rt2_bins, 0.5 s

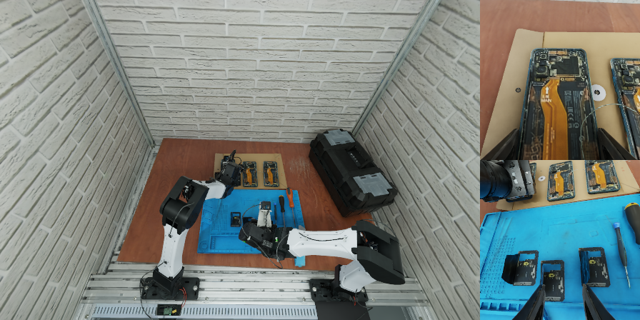R 222 -15 95, 76 10 -64, 1 -99 -14, 39. L 489 120 35, 76 3 -64, 4 -100 0, 77. Camera -123 71 894, 64 -1 -77, 1 -100 2

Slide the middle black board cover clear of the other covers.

0 136 146 89 149 142 131 147 128 128 129 129 128 128 1
